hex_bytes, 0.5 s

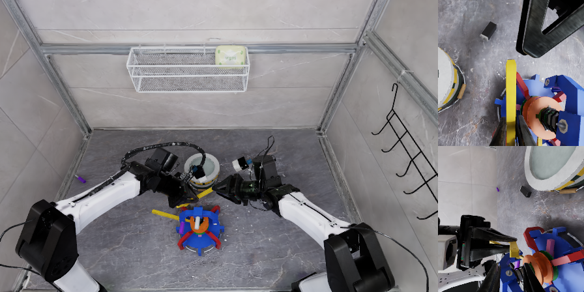R 0 710 419, -87 43 23, 45 89 3, 25. L -81 747 413, 65 75 7, 26 -14 -96, 9. Camera 885, 0 76 65, 100 0 0

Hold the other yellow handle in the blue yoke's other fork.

801805801800800800B3D7FC8007FD807800808FFF
